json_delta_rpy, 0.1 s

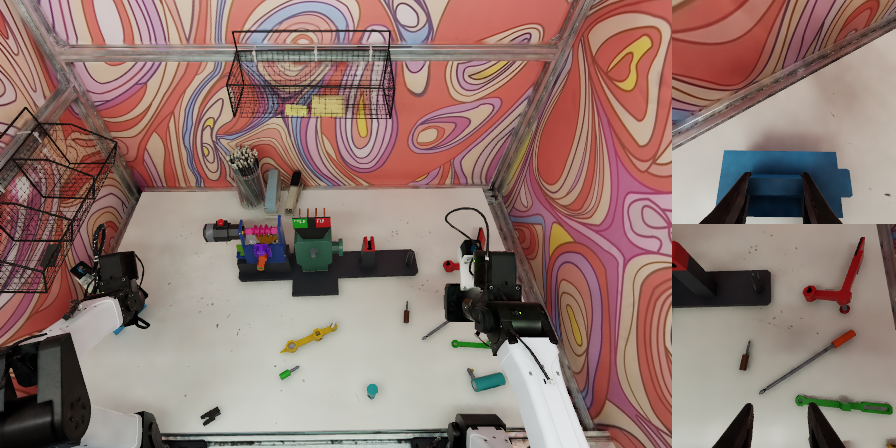R 256 -309 183, 61 0 -79, -1 -100 -1, 39. L 308 461 75, 37 60 -71, 85 -53 0, 36. Camera -129 -56 880, 64 0 -77, -1 -100 0

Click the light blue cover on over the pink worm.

{"right": {"grip": 0.41}, "left": {"position": {"x": -0.4, "y": -5.7, "z": 11.0}, "rotation": {"roll": -0.1, "pitch": 0.8, "yaw": -0.8}, "grip": 0.25}}
